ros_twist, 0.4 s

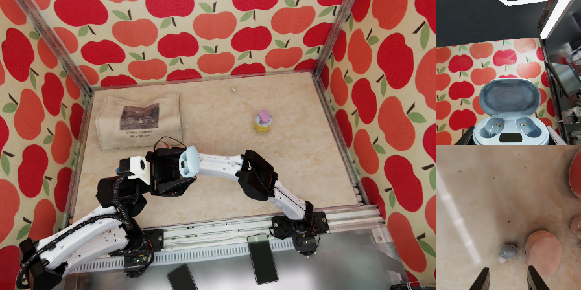R 192 136 61, 15 10 -98, 95 -27 12, 34. L 68 54 467, -6 -80 60, -99 -1 -12, 60. Camera -164 3 977, 48 -3 -88, -10 -99 -2

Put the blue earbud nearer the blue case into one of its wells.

right_twist: {linear: {x: -0.001, y: 0.000, z: -0.001}, angular: {x: -0.01, y: 0.00, z: 0.00}}
right_gripper: {position: 0.034}
left_twist: {linear: {x: 0.000, y: 0.000, z: 0.000}, angular: {x: 0.00, y: 0.01, z: -0.01}}
left_gripper: {position: 0.045}
